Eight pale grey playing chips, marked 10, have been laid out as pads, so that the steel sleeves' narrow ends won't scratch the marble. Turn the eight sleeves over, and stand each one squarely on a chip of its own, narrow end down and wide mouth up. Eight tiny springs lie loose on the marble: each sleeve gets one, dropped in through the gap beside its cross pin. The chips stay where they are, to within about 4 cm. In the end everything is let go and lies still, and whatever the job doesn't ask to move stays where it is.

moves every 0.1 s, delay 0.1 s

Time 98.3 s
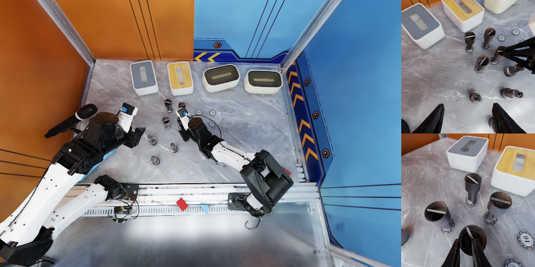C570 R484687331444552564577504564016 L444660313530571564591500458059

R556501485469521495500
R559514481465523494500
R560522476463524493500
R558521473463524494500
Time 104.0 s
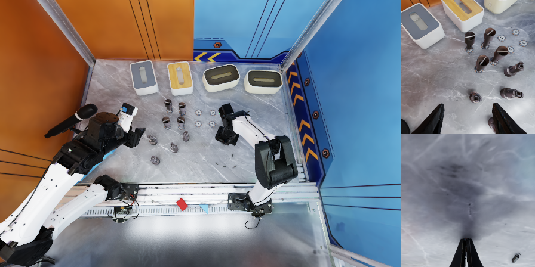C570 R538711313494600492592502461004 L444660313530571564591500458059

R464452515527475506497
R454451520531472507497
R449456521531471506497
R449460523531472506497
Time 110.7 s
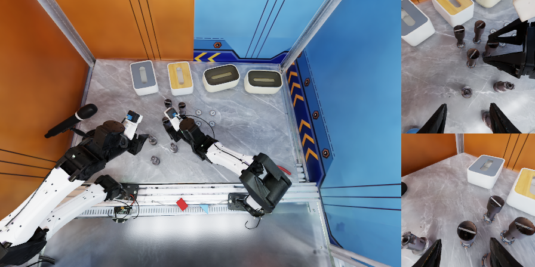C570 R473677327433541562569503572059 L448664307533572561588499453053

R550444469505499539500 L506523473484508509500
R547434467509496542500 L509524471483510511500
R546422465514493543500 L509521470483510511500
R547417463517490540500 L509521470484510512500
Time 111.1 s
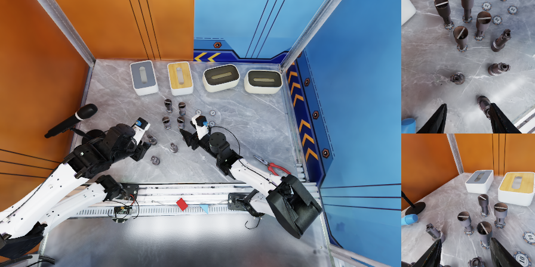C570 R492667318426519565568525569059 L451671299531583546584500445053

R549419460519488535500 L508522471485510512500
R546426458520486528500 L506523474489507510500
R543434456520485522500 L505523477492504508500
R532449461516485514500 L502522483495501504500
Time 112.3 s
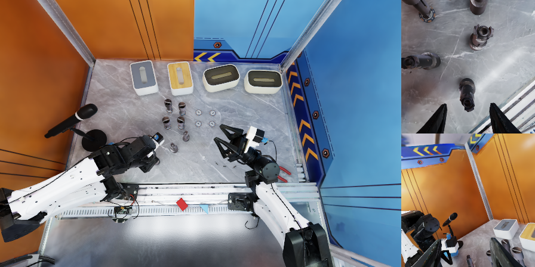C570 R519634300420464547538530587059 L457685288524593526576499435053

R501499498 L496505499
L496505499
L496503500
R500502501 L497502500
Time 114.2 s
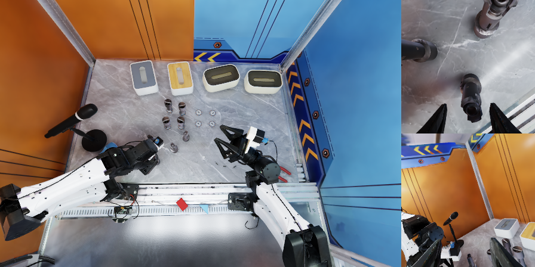C570 R520634299419465547538530588059 L454694286518595524576502436053

L507509505502500496500
L506508504502500497500
L508506504502501497500
L508505504502501497500
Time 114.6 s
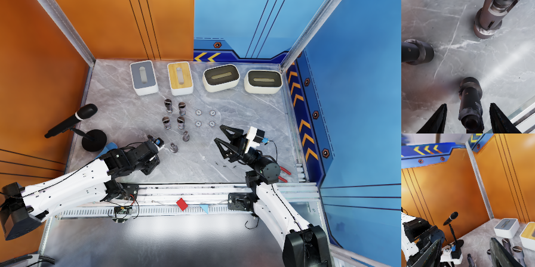C570 R520634299419465547538530588059 L454697287519595525576501436053

L506506504502500497500
L506505504502500497500
L506503504502500497500
L506499504502500497500
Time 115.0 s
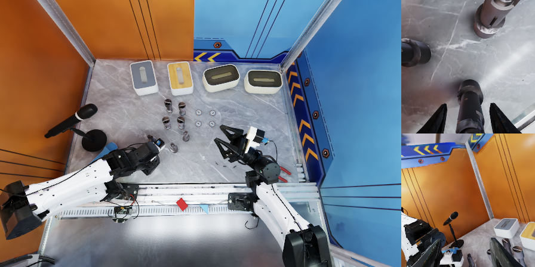C570 R520634299419465547538530588059 L454700287520595525576501436053

L506498504502500497500
L505497503
L504498503
L504498503
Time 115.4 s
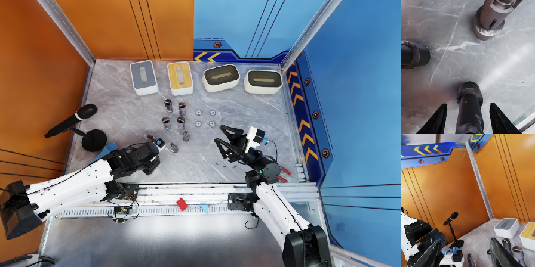C570 R520634299419465547538530588059 L455700287520595525576501436053

L504498502
L503498501
L502498501
hold
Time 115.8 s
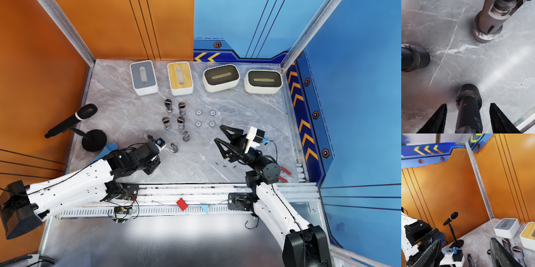C570 R520634299419465547538530588059 L455700288522594526576500436053

hold
hold
L500499500500500500460
L500499500500500500460
L500499500500500500478
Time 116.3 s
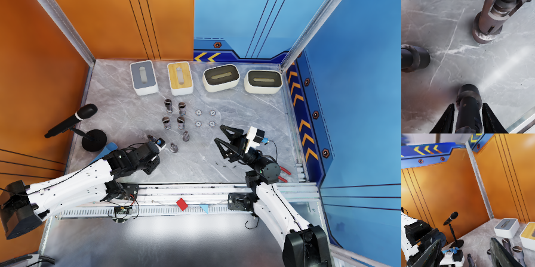C570 R520634299419465547538530588059 L455700288522594526576500436029

L500499500500500500488
L500499500500500500488
L500499500500500500488
R499499500 L500495500499498497490
R498499501 L500490500497496494490
R496499502 L504479501494491485490
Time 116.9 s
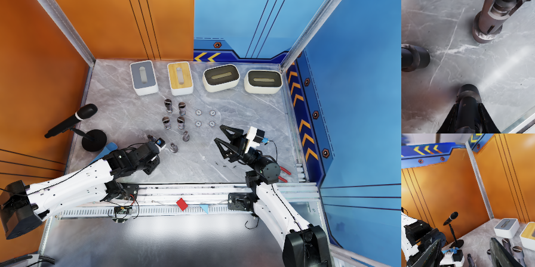C570 R520634299419465547538530588059 L455700287522594526577500436024

R494499503 L510468503491487476490
R492498504 L519458506488484469490
R490497504 L527453508486484466490
R490497505 L535448510484486463490
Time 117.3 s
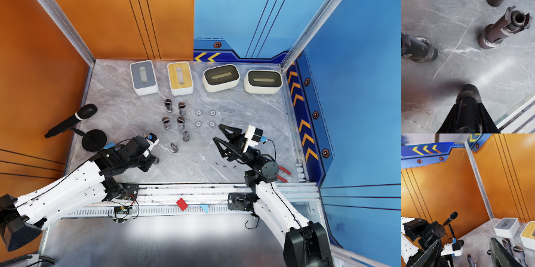C570 R518634300419465547538531587059 L454694289534591524585481450024

R490497504 L539446511484487461490
R490497505 L542443513483489459490
R490498505 L545439515484491457490
R489498506 L548434518483493456490
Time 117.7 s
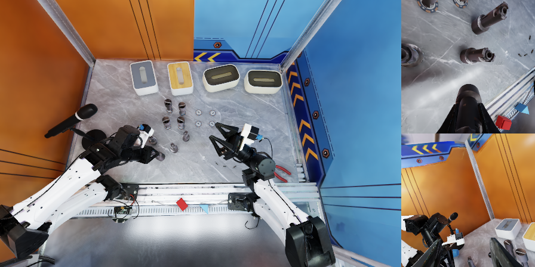C570 R515634301419465547538531587059 L460684292556581518582449473024

R489498506 L549429519483495455490
R489498505 L550424520483499455490
R490497505 L550419521483501454490
R490497504 L551413522483506454490
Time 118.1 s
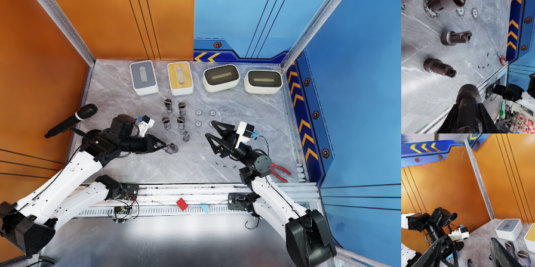C570 R512634303419465547538531587059 L470672298578561513562422498024

R490497504 L551408522483509454490
R490497504 L550404522484514458490
R491497504 L547401520487518461490
R492497503 L538409514495517470490
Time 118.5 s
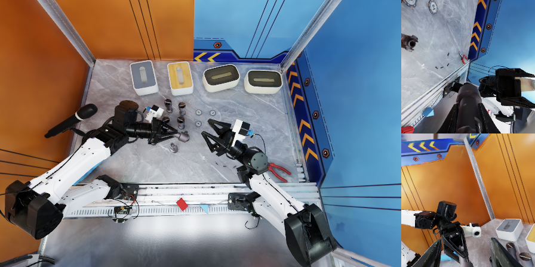C570 R509634305419466548538531587059 L484657308594533504532407520024

R493496501503501500500 L529420507502514478490
R494495500503500500500 L518438498506511485490
R495495500 L513453494506510489490
R497496499 L508468494506508492490
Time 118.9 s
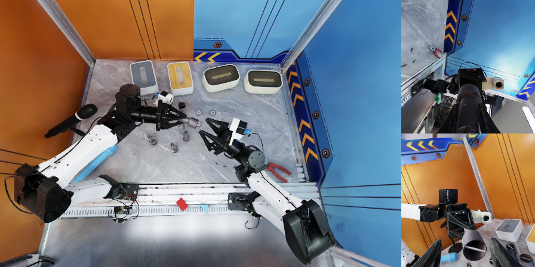C570 R507634306419466548539531587059 L492640314599516497516404525024

R497497498 L505476495506507494490
R497497498 L504478495507506494490
R497497498 L503477494508506493490
R498498498 L503478494508506493490
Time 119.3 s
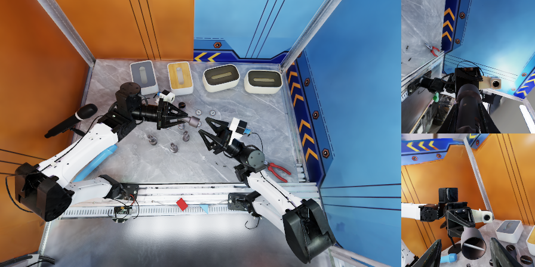C570 R507634306419465548539530587059 L493639314599515496516405526024

R499498499 L503478494508506493490
L503479495508506494490
L502483497506504495490
L501491498504502497490
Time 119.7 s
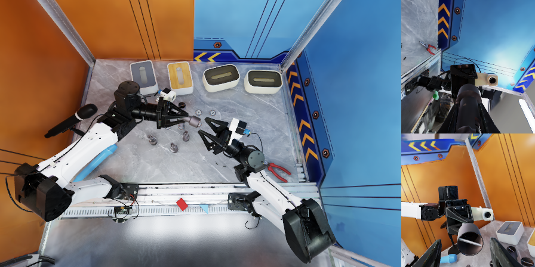C570 R506633306419465547538529588059 L493634313599512492513403521024

hold
L500503501
L500504501
L500504501
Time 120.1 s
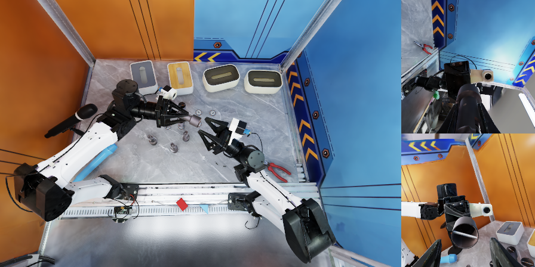C570 R506633306419465547538529588059 L494632312599509491511402517024

L500504501
L500504501
L500504501
L500504501
L500504501
L500504501
R494499503500500500495 L500504501
R490499506500500500495 L500504501
R488498507 L500504501
R493499506 L500503500
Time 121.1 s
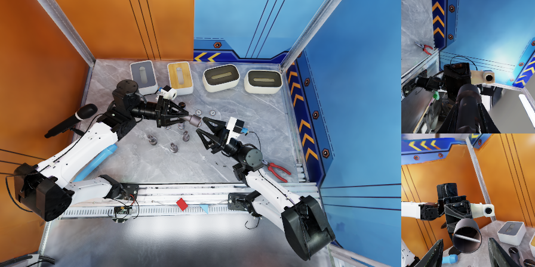C570 R504633306419465546538529588055 L494632312599510492511402518024

R495498504
R495498504
R494498504
R493498505
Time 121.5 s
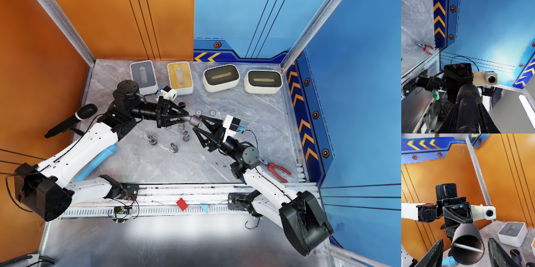C570 R501632308419465547538529588055 L494633312599510492511402519024

R494499505
R495499504
R498499503
hold
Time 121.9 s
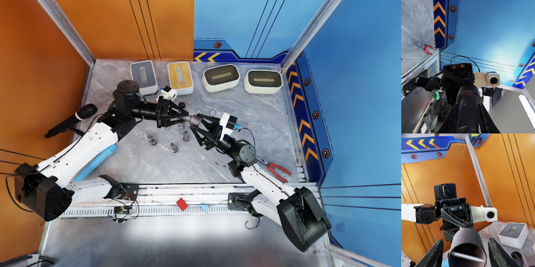C570 R499632309419465547538529588055 L494633312599510492511402519024

hold
hold
hold
R500501500500500500469
R500501500500500500469
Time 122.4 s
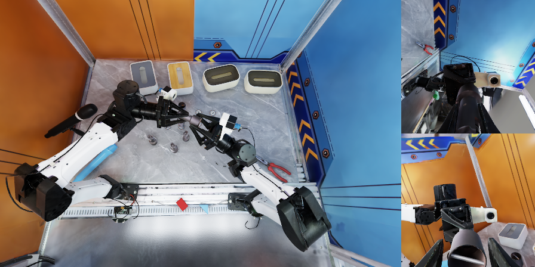C570 R499632309419465547538529588048 L494633312599510492511402519024

R500500500500500500483
R500500499500500500489
R500500500500500500489
R500500500500500500489
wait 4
R500500499 L499500500500500500538
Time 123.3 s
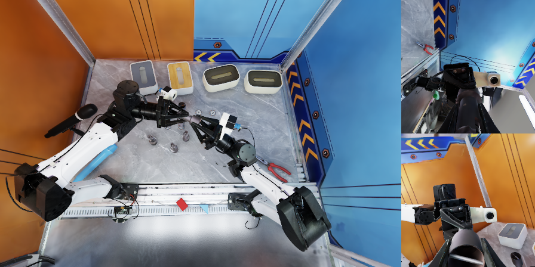C570 R499632309419465547538529588036 L494633312599510492511402519024

R501500499 L499500500500500500538
R501499499 L499500500500500501526
R503493496503500502490
R503491495504500502490 L498501500
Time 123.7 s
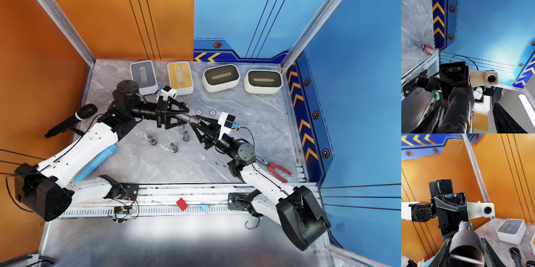C570 R499634310418468548539531587036 L494633312599510492511402518061

R504492495504500502490 L498500500
R508492494504500502490 L494499502
R512492492504500502490 L490497503
R527497491500502499490 L472495505502500500500
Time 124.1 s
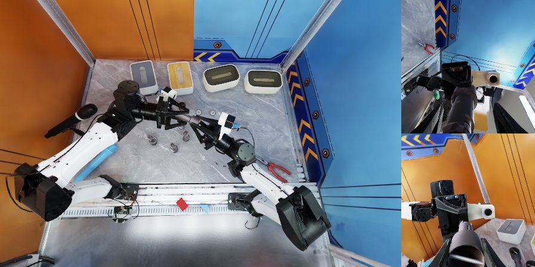C570 R499635310418468548539531587036 L493634312599511491513403519061

R542500491497504496490 L456494508503498501500
R544514505488509489490 L461512507509493510500
R536530520480512483490 L476532503514490518500
R522550536471513477490 L495550500517490527500
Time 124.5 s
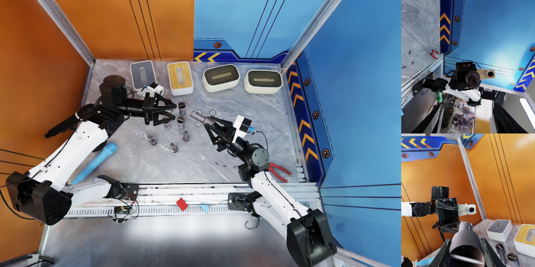C570 R512633309422471556548529583036 L482634316599515498515402516061

R515560546466513474490 L504562503518489533500
R512558548467513472490 L508563506519491537500
R513555549468514471490 L507560510521493538500
R514554548470514470490 L506556515522496539500
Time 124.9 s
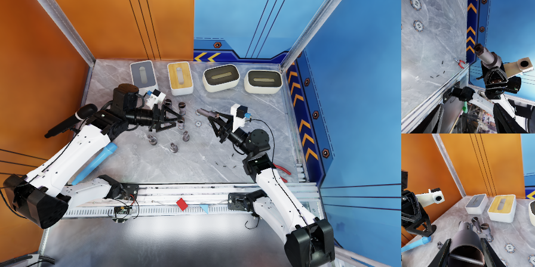C570 R516647322427508568566536566036 L485649314590542508542409502061

R516552545471513470490 L504556515522498540500
R517551542471511470490 L502553515522501540500
R517549540471509470490 L499550514521504540500
R516548537471507470490 L497547514520507540500
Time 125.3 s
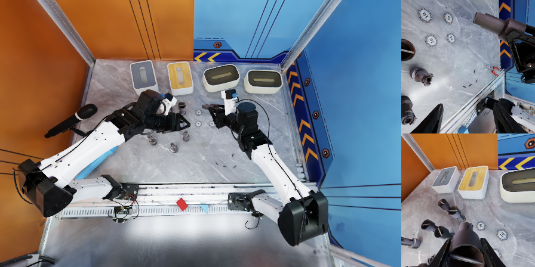C570 R519662339446547569584529546036 L491663315571569517571431484061

R516547533470505470490 L496545512519509540500
R517549527469504471490 L494544510518511539500
R516551521468502472490 L492542509517512539500
R513549507470500475490 L489537509515511535500
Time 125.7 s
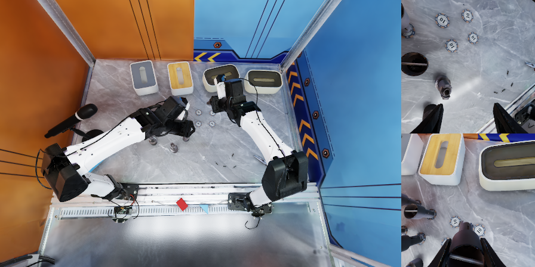C570 R522675356468576556593514534036 L494676317545586522586464465061

R512546494472499479490 L487531508513510531500
R510534483477499484490 L485522507510507524500
R508523480482499489490 L486516506508505519500
R506511482487500493490 L489510505505502513500
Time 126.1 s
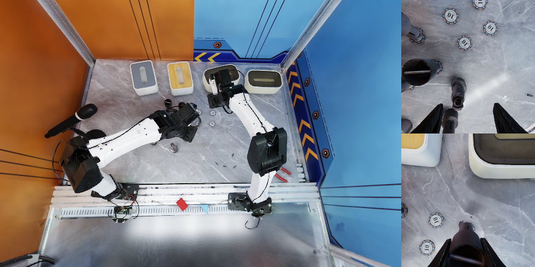C570 R524688360484591538594502533036 L493684318525593527587490453061

R505505486491500496490 L491507504503501509500
R503502488493500497490 L492506504502500507500
R503503489494500498490 L493506503502500506500
R502503490494500498490 L494506503501499505500
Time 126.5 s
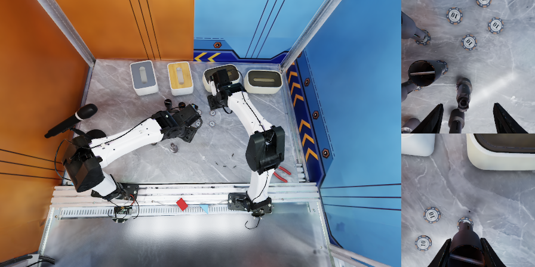C570 R525689358488593535595500533036 L492685318521593529587496450061

R502503490494500499490 L494506502501499505500
R501503491495499499490 L495505501500499504500
R501503492496500499490 L496503501
R501503494497500500490 L498501500
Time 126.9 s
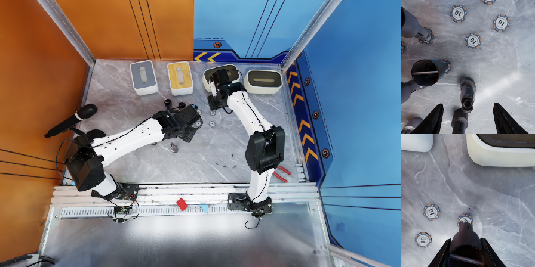C570 R525689357489594532595500533036 L491686319518594530587499451061

R500502497
hold
hold
hold
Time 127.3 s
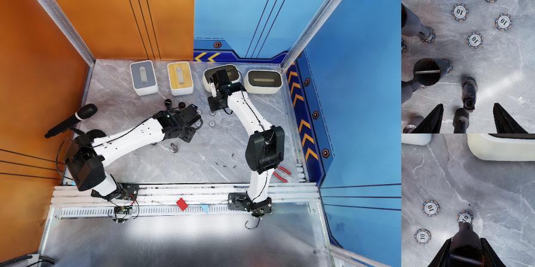C570 R525690356490595530594500533036 L491686319517594530587500451061

hold
R499503502501500500490 L501511500500500500490
R499506503502500500490 L501520500500500500490
R498508504503500500490 L501527500500500500494
R498508503 L499525498
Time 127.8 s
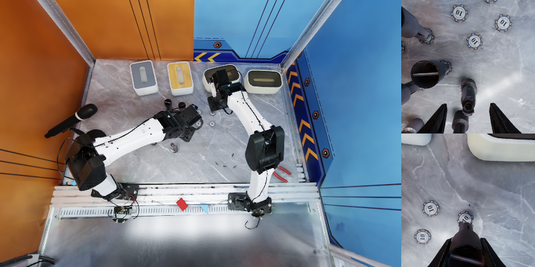C570 R525690356489595531594500533036 L491688319517594530587500451052

R498510501 L500522499
R499510499 L501517500
R499510500 L500517500
R500510499 L499518499
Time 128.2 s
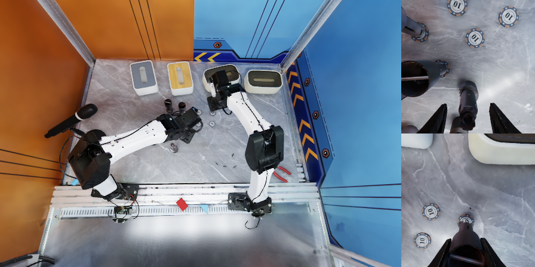C570 R525691357489594532594500533036 L491693319517594530587500451052

R500510499 L498517499
R500510499 L498517498
R500510499 L498516498
R499510499 L498516498
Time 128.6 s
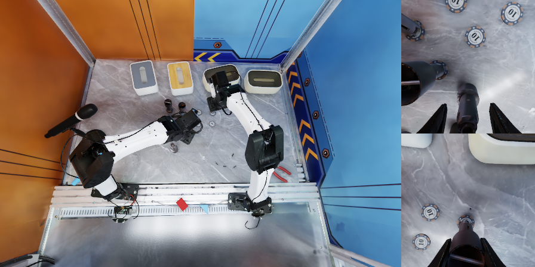C570 R525692357489594532594500533036 L491696319517594530587500451052

R500510499 L498513498
R500509498 L498510498
R500508498 L497508498
R500508498 L497507498
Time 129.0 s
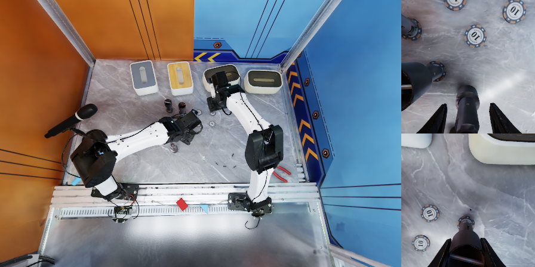C570 R524692357489594532594500533036 L492698319517594530587500450052

R500508498 L496507497
R500506498 L496508497
R500503500 L497506498
L499503499
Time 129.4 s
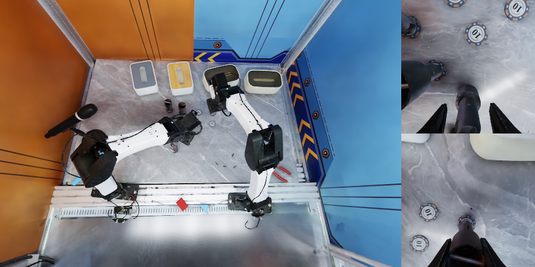C570 R524694356489594532594500533036 L491700319517594530587500450052

hold
hold
hold
hold
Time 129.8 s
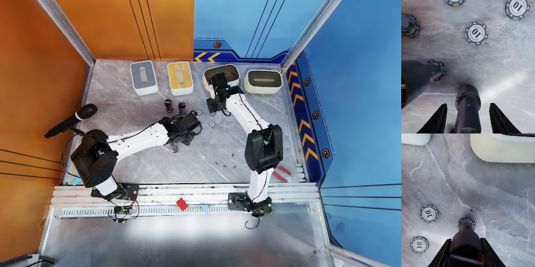C570 R524694357489594532594500533036 L491700319517594530587500450052

R501500499500500500525 L499501499500500500460
R501500499500500500525 L499501500500500500460
R501500498500500500518 L499500500500500500478
R502502496 L500500499500500500488
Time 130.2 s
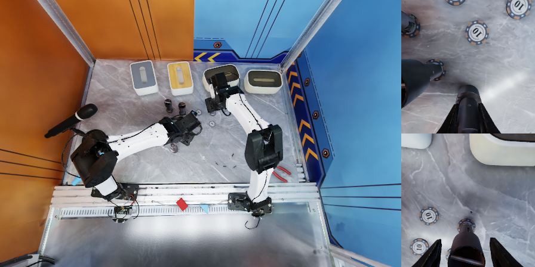C570 R524694358488593534594500533059 L491700319517594530587501450024

R502502495 L500500499500500500488
R502501495 L500500500500500500488
R502494495501500502500 L500496499499498497490
R502487495504500504500 L500491499497496493490
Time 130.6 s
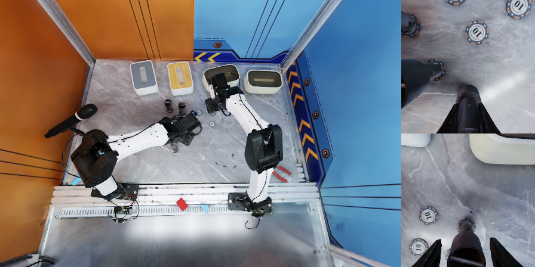C570 R524695357489594533594500533059 L491700319517594530587501450024

R499470487513501512500 L500480498494492484490
R495451482522501520500 L501468496490488475490
R489438475529500527500 L503455494487485467490
R485429478534499532500 L509443496486484461490
